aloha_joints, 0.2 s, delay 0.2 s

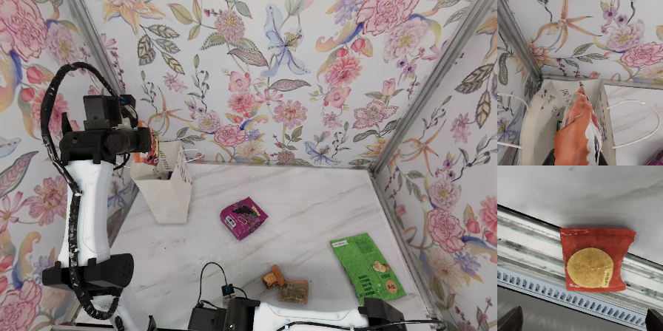R joints 85 107 87 -68 -1 65, 25 54 99, -2 5 -100, 34 -94 -6, 93. L joints 8 108 140 -69 2 2, 458 362 407, 80 7 -59, 9 -100 0, 26. Camera -44 23 834, 69 3 -72, 5 -100 0
[0.140, 1.877, 2.449, -1.210, 0.043, 0.030, 0.28, 1.489, 1.861, 1.522, -1.179, -0.017, 1.136, 0.99]

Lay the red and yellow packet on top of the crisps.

[0.143, 1.871, 2.426, -1.201, 0.048, 0.033, 0.25, 1.502, 1.878, 1.502, -1.208, -0.001, 1.119, 1.00]
